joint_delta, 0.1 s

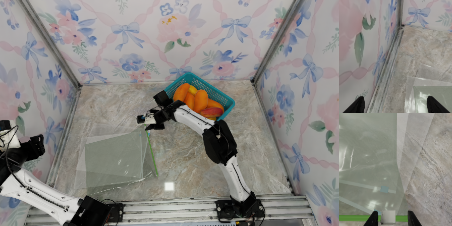R joints 37 133 110 -37 -35 -64, 385 109 87, -2 71 -70, 94 26 24, 33. L joints 65 61 75 -59 41 33, 209 494 318, 82 21 -53, 25 -97 1, 75. Camera -85 -2 918, 55 -1 -84, -3 -100 -1

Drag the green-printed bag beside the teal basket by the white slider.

R501502489506501501467 L500500500500500500499
